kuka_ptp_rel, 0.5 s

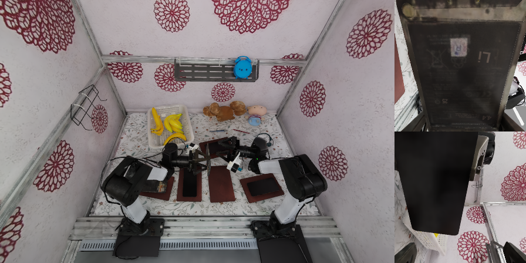R joints 15 102 38 64 -67 -86, 320 -54 196, 13 99 0, 3 0 100, 91. L joints -26 96 32 56 63 -92, 251 13 172, 0 -100 -6, 15 -6 99, 73. Camera -135 67 876, 64 -1 -77, 1 -100 2

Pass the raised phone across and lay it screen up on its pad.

R: PTP_REL {A1 -0.01, A2 -0.07, A3 0.15, A4 -0.55, A5 0.09, A6 -0.62}
R: GRIP(91.8)
L: PTP_REL {A1 -0.17, A2 -0.37, A3 0.13, A4 -1.11, A5 -0.01, A6 0.49}
L: GRIP(32.0)
